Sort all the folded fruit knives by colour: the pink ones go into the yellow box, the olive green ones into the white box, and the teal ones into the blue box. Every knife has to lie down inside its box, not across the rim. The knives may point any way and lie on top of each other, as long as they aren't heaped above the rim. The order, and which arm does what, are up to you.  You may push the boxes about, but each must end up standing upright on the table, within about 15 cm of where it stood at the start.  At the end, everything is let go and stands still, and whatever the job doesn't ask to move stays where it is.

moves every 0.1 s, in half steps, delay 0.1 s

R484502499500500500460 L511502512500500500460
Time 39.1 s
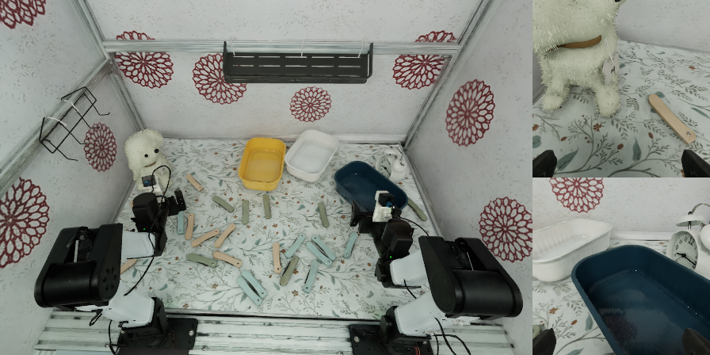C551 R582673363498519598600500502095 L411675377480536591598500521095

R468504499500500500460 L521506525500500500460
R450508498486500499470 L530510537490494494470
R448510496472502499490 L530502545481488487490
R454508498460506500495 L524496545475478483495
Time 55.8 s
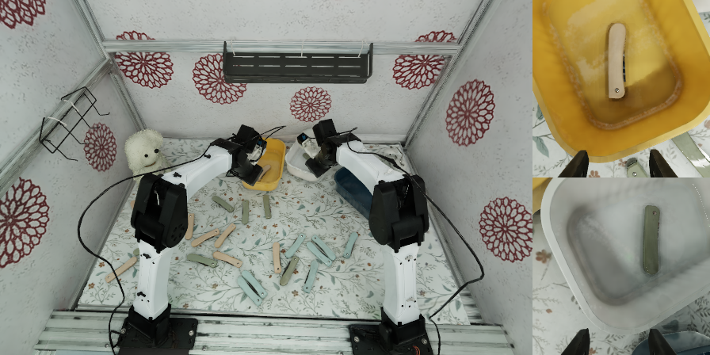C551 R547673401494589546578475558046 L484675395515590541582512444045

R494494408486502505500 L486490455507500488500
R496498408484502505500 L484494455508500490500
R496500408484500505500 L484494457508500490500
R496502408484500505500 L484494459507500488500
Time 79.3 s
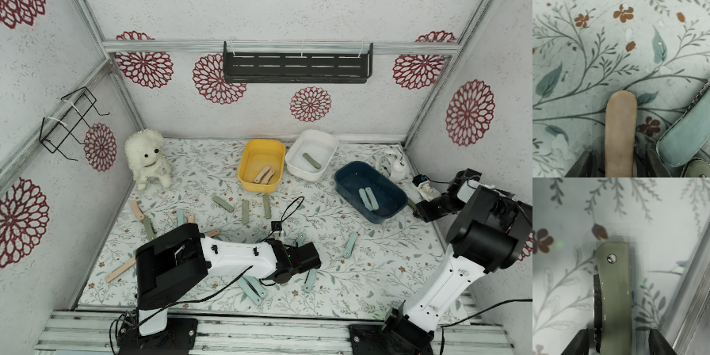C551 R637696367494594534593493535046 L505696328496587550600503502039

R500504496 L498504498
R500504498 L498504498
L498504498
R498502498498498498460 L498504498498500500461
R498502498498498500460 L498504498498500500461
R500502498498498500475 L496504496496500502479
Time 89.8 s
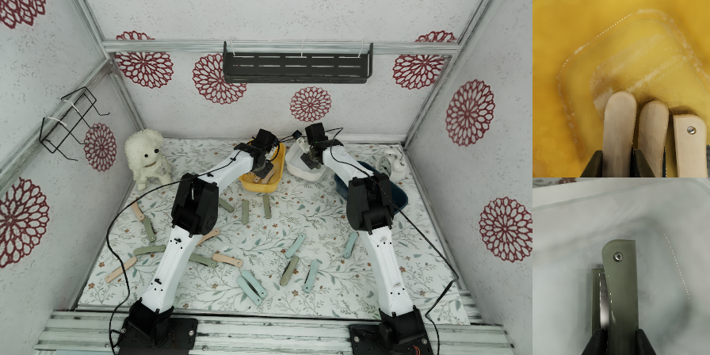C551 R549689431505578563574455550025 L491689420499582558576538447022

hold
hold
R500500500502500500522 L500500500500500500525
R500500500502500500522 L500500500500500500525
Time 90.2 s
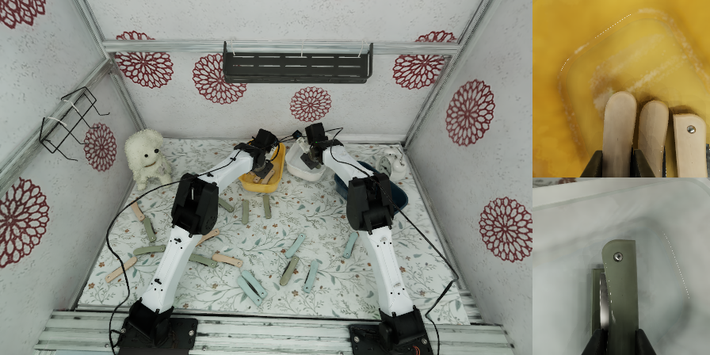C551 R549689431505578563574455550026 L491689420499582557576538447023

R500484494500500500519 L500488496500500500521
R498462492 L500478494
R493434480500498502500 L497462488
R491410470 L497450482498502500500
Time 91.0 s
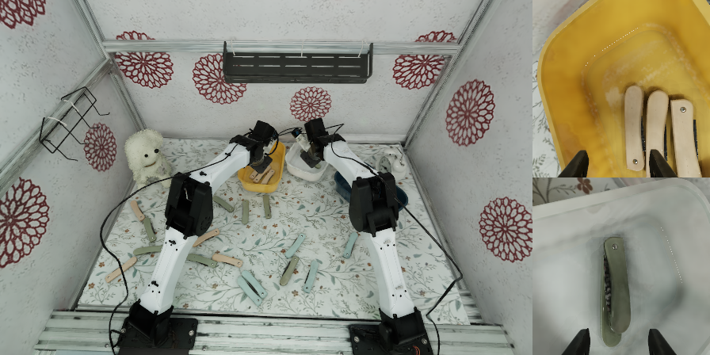C551 R547680425505580560574457552045 L490677417500581558576538447045

R472438415490496506500 L480488449486510497500
R468450413490496506500 L480500447484512497500
R468456411492498508500 L476506449486510495500
R466454413494498508500 L472508449486510495500
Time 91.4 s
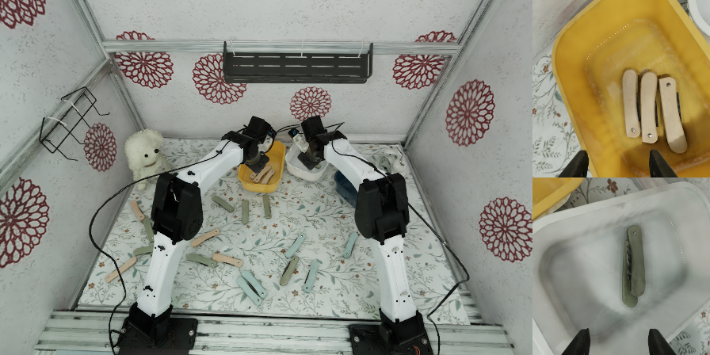C551 R543673413503583555574461555045 L487670409504583556574535442045

R464456416496498510500 L468510451488510493500
R464458420498498510500 L470506457492510490500
R464466418496498510500 L472510457492510490500
R464470420498500510500 L474512459494510490500
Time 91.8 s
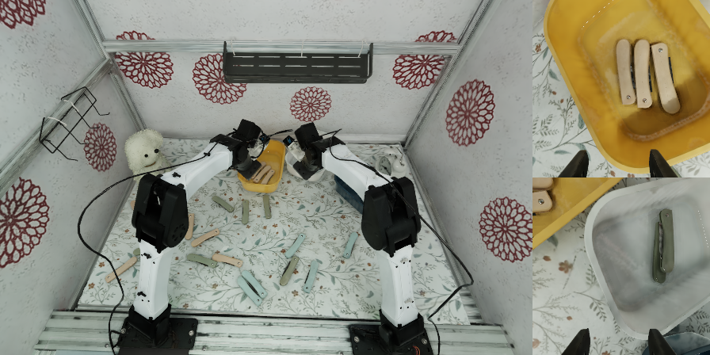C551 R537672399500586551574465558045 L481669401506586551572532438045

R464472422498500510500 L476514459494512490500
R464474422499500512500 L474518457494512490500
R465476426499500512500 L474518459494512490500
R465478426499500512500 L474520459494510490500
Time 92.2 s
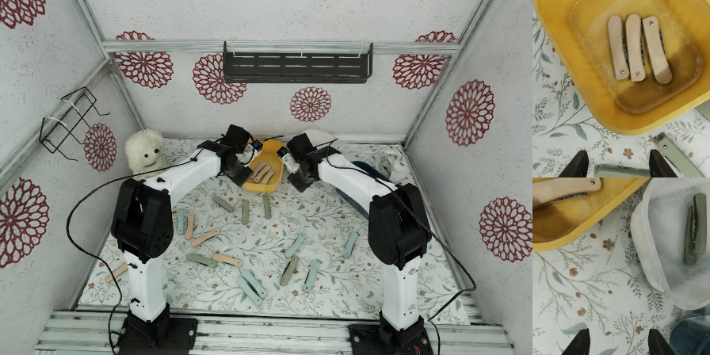C551 R531672386498588547574470560045 L476669393510587548570528434045

R463480426499500512500 L476522459493510488500
R463484424499500512500 L476524457491512488500
R463486424499500512500 L476524457491512488500
R463486426499500512500 L476524457491512488500
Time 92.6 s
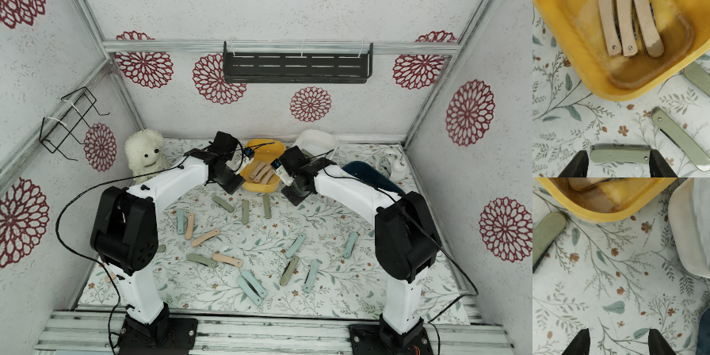C551 R525674373496590543574474563045 L470670385514588546568525431046

R463488428499502512500 L476526455492512490500
R465488428499502512500 L478528455492512490500
R465490426497502512500 L478528455493512488500
R467492425497502512500 L478528455491512488500
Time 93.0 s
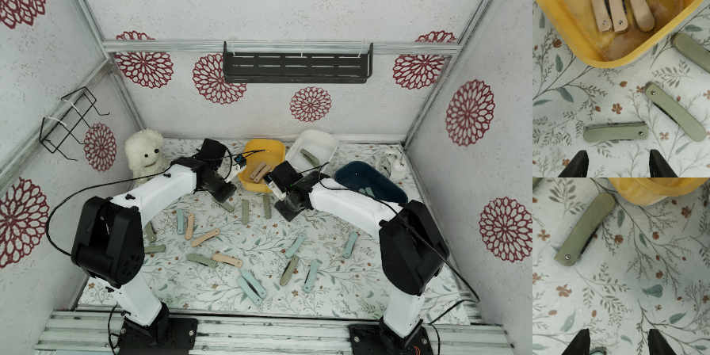C551 R519676361493592539573478564045 L465671378518589543566521428046

R465494426497502512500 L476528453491514488500
R467496423497502512500 L478528455491514488500
R465496426497502514500 L478530451491514488500
R467496425497502514500 L480532451491514488500
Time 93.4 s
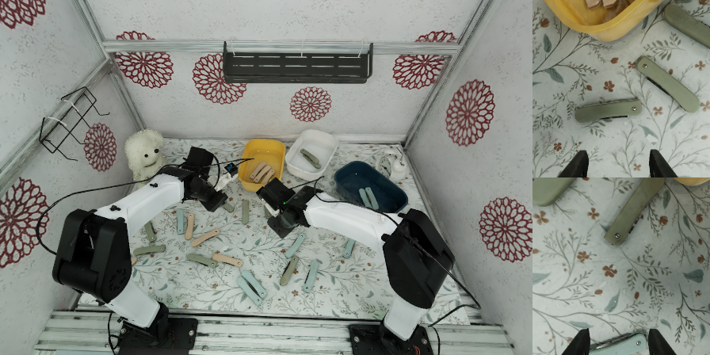C551 R513679348490593536573482566045 L459673371522589540564518425046

R465496428495502514500 L480530451491514488500
R465496428495502512500 L480530451491514486500
R465498428495502512500 L480530451491514486500
R467500425495502512500 L480532449491514486500
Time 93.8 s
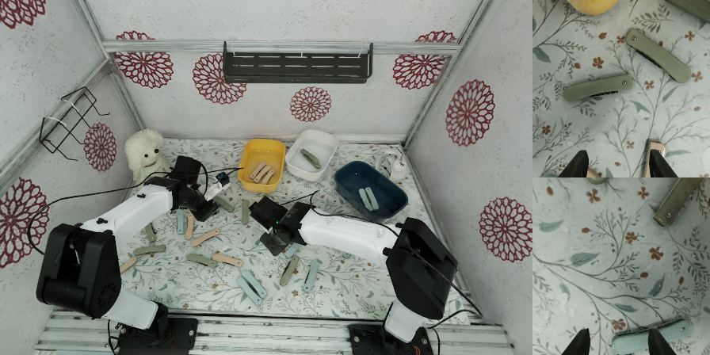C551 R507682336487594532573487567045 L454676364526589537562514423046

R467498425495502512500 L482532449491514486500
R467496425495502512500 L482532447491514486500
R465496426493504512500 L482532447491516486500
R467498425493504512500 L483532445489516486500
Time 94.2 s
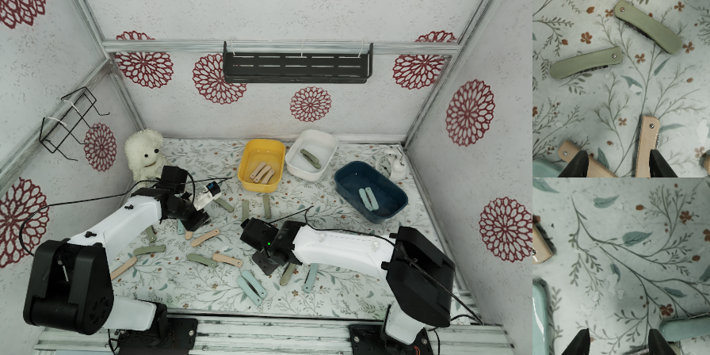C551 R502685323485595529572491569045 L448678357530589535559512420046

R480494451495504512500 L494528458489514488500
R484494455494504510500 L496530458489512488500
R484492459496504508500 L498530458487512487500
R480490457496502508500 L494532454487510487500
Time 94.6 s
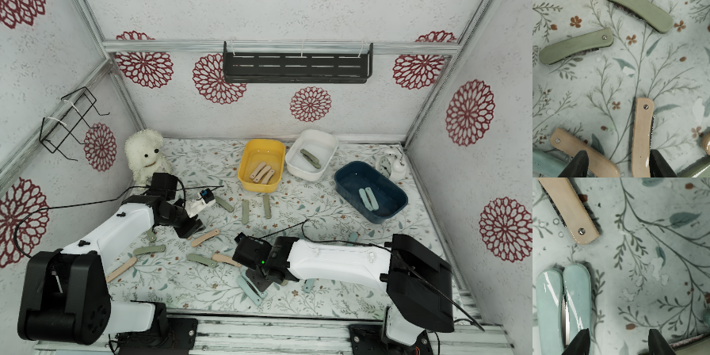C551 R497686314482595526572495569045 L445680352533588534556510418046

R486490467496502508500 L500526464489510488500
R491492474498502506500 L505526468489510488500
R493492478498502506500 L507526470489508488500
R493494476 L505530472489506488500
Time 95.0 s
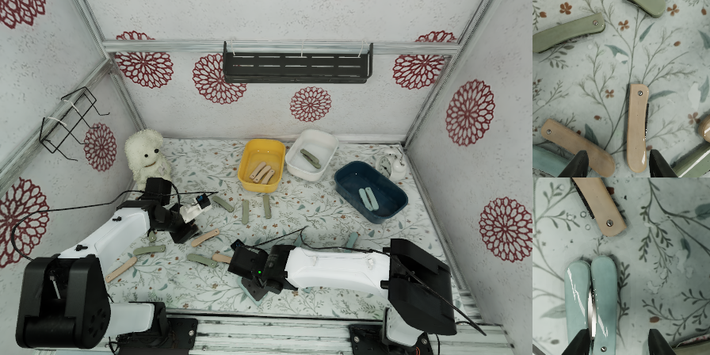C551 R495686309480595524573498569045 L443682349534588532554509416046

R493494478 L507528472489506488500
R495494482 L507526476489504488500
R497496484 L507522480491504488500
R497496484498502502500 L507524480491504488500
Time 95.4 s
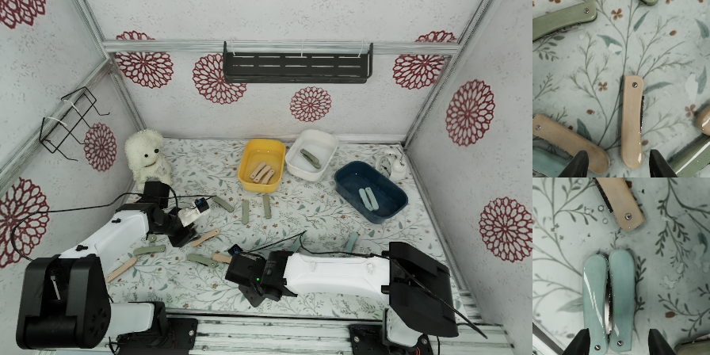C551 R493686305478595524572499569045 L442684347535589530553508416046

R497496486 L507522480491504488500
R500496492 L509520482493504488500
R502496496 L511516485493504488500
R502496500 L513516485493504488500
